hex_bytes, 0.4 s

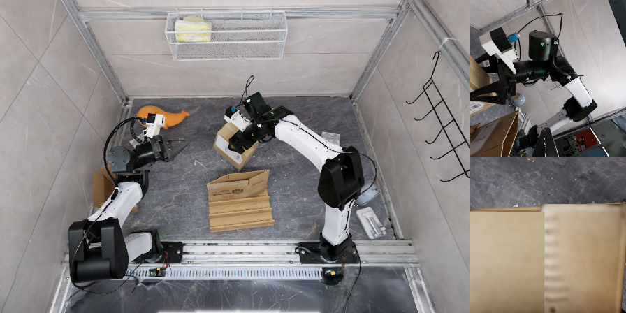R 8 753 516, -49 84 22, 61 15 78, 86. L -151 606 414, 94 -12 30, 1 -91 -41, 0. Camera 922, -1 86 51, 100 1 0

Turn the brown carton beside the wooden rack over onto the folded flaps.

9697A6687A43B5AB7F260800800800800800800FFF
